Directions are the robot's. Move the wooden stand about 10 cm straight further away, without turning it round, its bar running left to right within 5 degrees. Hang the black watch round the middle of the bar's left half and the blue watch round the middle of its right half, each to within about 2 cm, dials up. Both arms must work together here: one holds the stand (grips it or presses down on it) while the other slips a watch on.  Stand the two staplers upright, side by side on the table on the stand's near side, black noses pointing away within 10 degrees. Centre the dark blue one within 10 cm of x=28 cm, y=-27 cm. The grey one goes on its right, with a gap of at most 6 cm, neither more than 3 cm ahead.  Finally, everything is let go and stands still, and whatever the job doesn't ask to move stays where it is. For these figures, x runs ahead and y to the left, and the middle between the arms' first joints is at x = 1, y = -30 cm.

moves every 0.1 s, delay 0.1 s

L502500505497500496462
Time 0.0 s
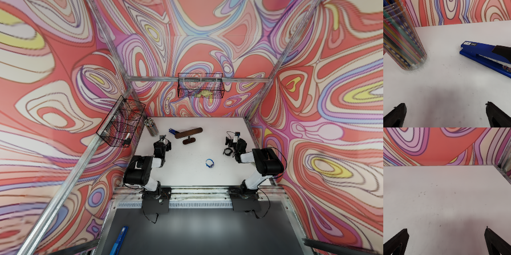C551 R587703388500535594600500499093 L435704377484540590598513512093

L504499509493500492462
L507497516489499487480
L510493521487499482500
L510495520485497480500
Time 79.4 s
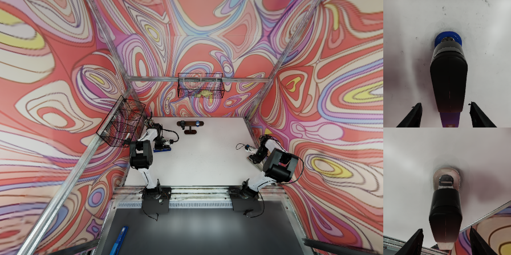C551 R629712337512598486577500564056 L431712366500600502509502400055

R499512498 L500511496
R499509499 L500509496
R499506499 L500507495
R499506499 L500506495
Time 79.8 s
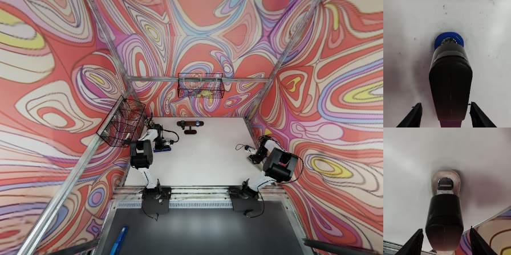C551 R629713337512598487577499564056 L431714366500600502509502400055

R499505498 L500506494
R499505498 L500504496
R498505498 L500502498
R499503499
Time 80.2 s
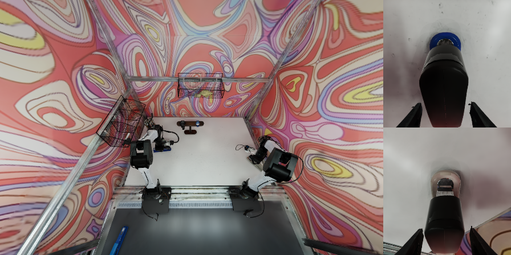C551 R629714337512598487576499564056 L431715365501600501510501401055

hold
hold
hold
hold
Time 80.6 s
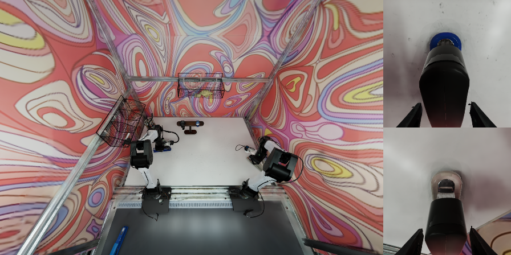C551 R629715337512598487576499565056 L431715365501600501511501401055

hold
R499500499500500500460 L500500500500500500460
R499500499500500500460 L500500500500500500460
R500500499500500500465 L500500499500500500464
R500500500500499500477 L500500499500500500476
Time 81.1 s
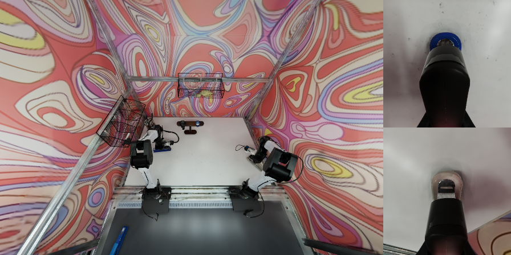C551 R629715336512598487576499564024 L431715365501600501511501401024

R500500500500499500477 L500500500500500500476
R500500500500499500477 L500500499500500500476
R499489500 L500489499
R499478499 L501478499
R485471501501502500490 L508471497500493500490
R473465504503504500490 L515465497501486500490
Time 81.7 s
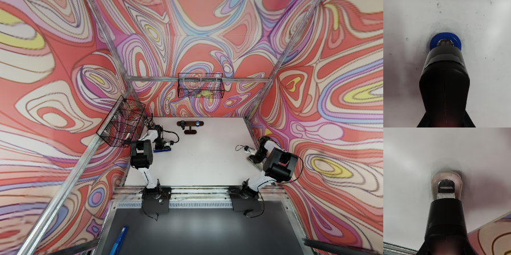C551 R628714336511598485576501565024 L431715364501600499512499401024

R476469507504505499490 L514467501503487501490
R469476508505506500490 L513472502504485501490
R465484507504509500490 L512478502504483501490
R457487508505509500490 L513481501504481501490
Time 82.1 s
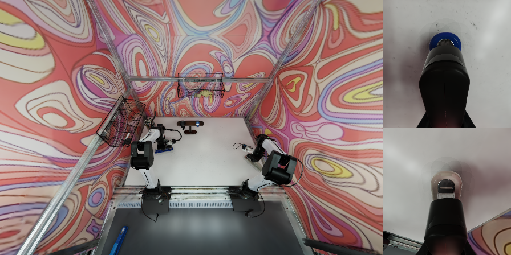C551 R620709337511598486577500564024 L436711362500600497523497403024

R465488504504509500490 L510482503505485501490
R465490501504510501490 L511482502505485500490
R463491502503511501490 L511483500505484500490
R456491503503510502490 L514485499504482500490
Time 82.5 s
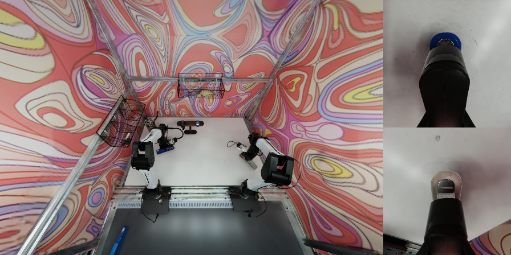C551 R609708339510599489579499561024 L440710362500600498537498407024

R465491503503509502490 L512486499504486500490
R466491502503510502490 L512486499504485500490
R463491503503510502490 L512486499504483500490
R455491504503510502490 L515486499504482500490
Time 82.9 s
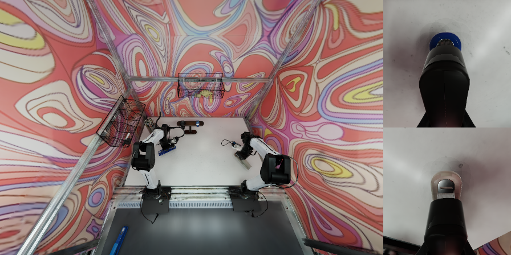C551 R598708341509599489582499558024 L444710360500600498550498413024

R464491503503509502490 L512486500504486500490
R465490504502511502490 L512486499504485500490
R463490506502512502490 L512486499504483500490
R455490508502511502490 L515486498504482500490
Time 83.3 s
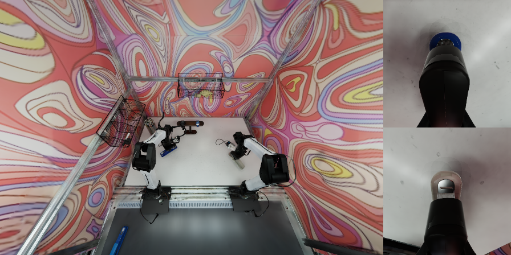C551 R586708341508599490584499554024 L448710359500600498562499421024

R463491508502510502490 L512486500504486500490
R464491508501512502490 L511487499504485500490
R462491508501513502490 L512487499504483500490
R454491509501513502490 L515486498504481500490
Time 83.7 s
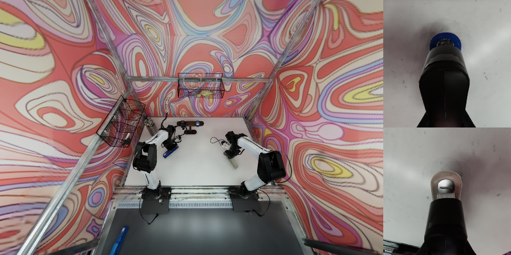C551 R575708342507599490587499550024 L453710358499600498572499431024

R462491507501511503490 L512486500504486500490
R463491506500513502490 L511486500504485500490
R461490506499515502490 L511486500504483500490
R454490508499516501490 L514486499504481500490
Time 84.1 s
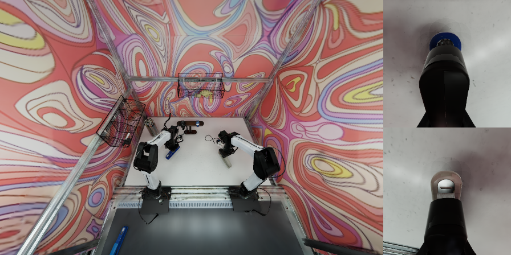C551 R563708344505599489590500543024 L457710357499600498581499442024

R462491505500513502490 L512486500504486500490
R463491504499515502490 L512486500504485500490
R462491503498516501490 L512485501504484500490
R453491506498517501490 L515485500504482500490
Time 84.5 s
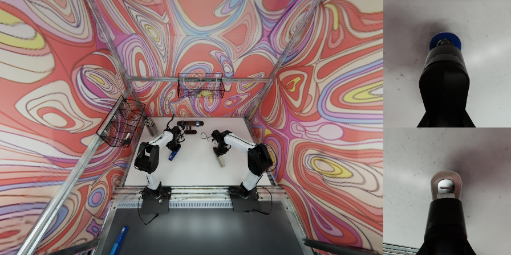C551 R552707346504599488594501534024 L462710355499600497589500454024

R461491504499514501490 L511485502505486500490
R462491502498516501490 L512485503505485500490
R462490501497518500490 L512485503505483500490
R456490503497518500490 L515485503505482500490
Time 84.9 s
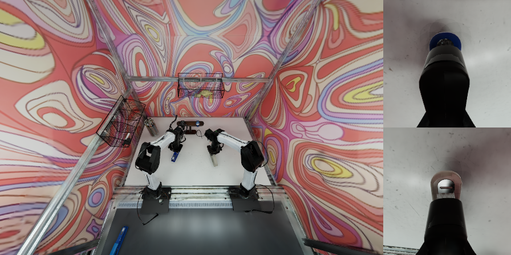C551 R540707348502599486597501523024 L466710354498600497594501467024

R464491500498515500490 L512485504505485500490
R470495498498514500490 L511485505505486499490
R476498498497514499490 L509485507505487499490
R475500500497513499490 L510485507505488500490
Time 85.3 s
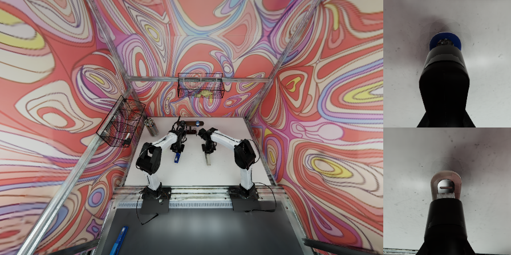C551 R529708349501599485599501511024 L470710352498600497598501480024

R479498500498510500490 L508485508505491500490
R486499498499507501490 L506485509505494500490
R492500497499505501490 L502486509505497500490
R493502498500503501490 L501487509505498500490
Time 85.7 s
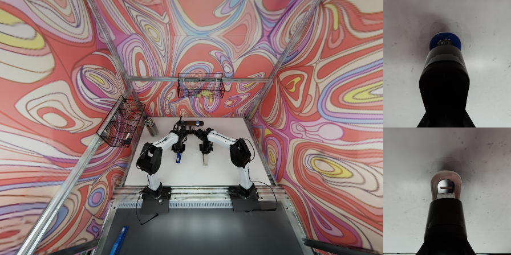C551 R525710350501598483600500504024 L472709352498600497599501488024

R493505498 L501487509504499500490
R494507498 L501487509504499500490
R494508498 L501488508504500500490
R493508498 L500492505503500500490
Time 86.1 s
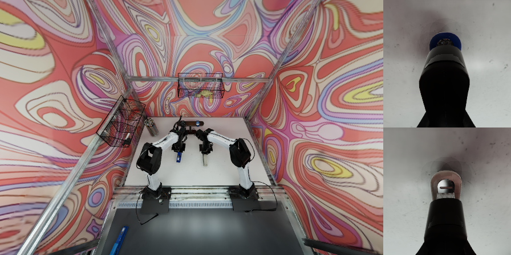C551 R525712350501598483600500503024 L473707353499600499599501489024

R493506499 L498495501
R493503499 L498496501
R493500498 L499496501
R494499498 L500497501
